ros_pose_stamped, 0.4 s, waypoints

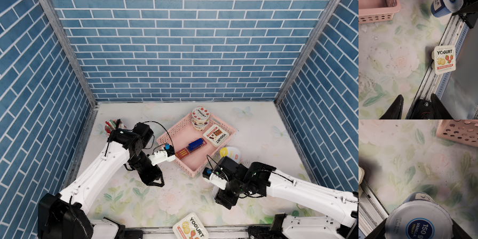R 143 -107 108, 14 21 -97, 85 -52 1, 71. L 168 137 182, -20 -48 -86, -80 -42 42, 39. Camera -115 77 874, 64 -2 -77, -2 -100 1
right_pose: {position: {x: 0.1427, y: -0.1067, z: 0.1082}, orientation: {x: -0.865, y: -0.485, z: -0.115, w: 0.059}}
right_gripper: {position: 0.0709}
left_pose: {position: {x: 0.1685, y: 0.1368, z: 0.1823}, orientation: {x: 0.843, y: -0.468, z: 0.030, w: 0.265}}
left_gripper: {position: 0.0388}

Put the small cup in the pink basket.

right_pose: {position: {x: 0.2464, y: -0.0834, z: 0.1908}, orientation: {x: -0.859, y: -0.495, z: -0.111, w: 0.066}}
right_gripper: {position: 0.0588}
left_pose: {position: {x: 0.1684, y: 0.1367, z: 0.1823}, orientation: {x: 0.845, y: -0.466, z: 0.026, w: 0.263}}
left_gripper: {position: 0.0391}
